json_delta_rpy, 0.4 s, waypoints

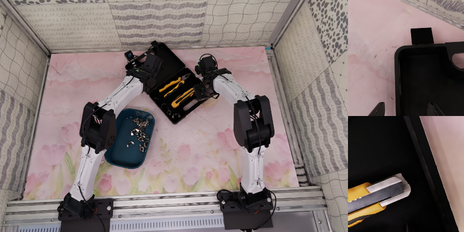R 464 -183 18, 24 9 -97, 26 -97 -2, 0. L 562 122 61, 63 40 -67, 52 -85 -1, 44. Camera -8 -29 924, 38 -2 -92, -5 -100 0

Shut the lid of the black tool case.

{"right": {"position": {"x": -18.8, "y": -6.1, "z": -22.4}, "rotation": {"roll": -1.7, "pitch": 5.1, "yaw": -0.4}}, "left": {"position": {"x": 5.1, "y": 12.7, "z": -2.4}, "rotation": {"roll": 0.5, "pitch": -1.9, "yaw": 4.6}, "grip": 0.49}}
